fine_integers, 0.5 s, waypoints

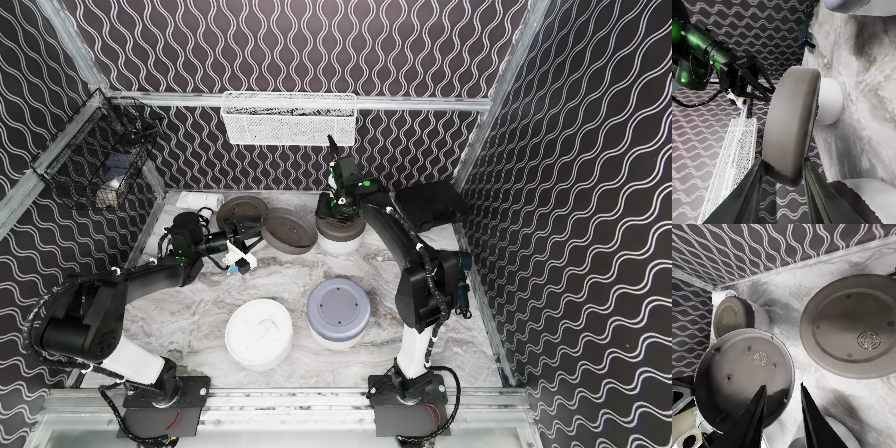R 412 -85 223, 41 43 -80, 10 -90 -43, 34. L 360 92 207, 41 -90 -12, -9 10 -99, 39. Camera -153 -94 885, 62 -3 -78, -1 -100 3
41224,-8471,22258,-26158,-45,-5992,3404,36027,9172,20651,-5068,21211,-18876,3907

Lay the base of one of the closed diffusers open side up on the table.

41522,-8119,21555,-26250,-75,-6023,3400,36227,9169,22851,-3921,20008,-18809,2496
